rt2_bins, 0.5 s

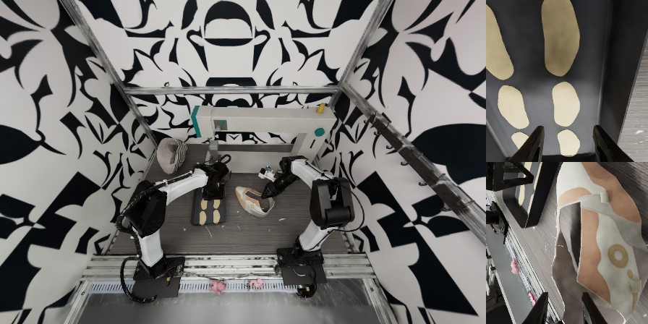R 253 -178 113, -20 66 -73, 46 -59 -66, 31. L 285 74 51, 0 -1 -100, -3 -100 1, 48. Camera -71 -41 802, 62 -5 -78, -7 -100 1

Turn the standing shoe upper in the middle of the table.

0 128 128 128 127 127 128 167 128 128 128 128 128 128 123
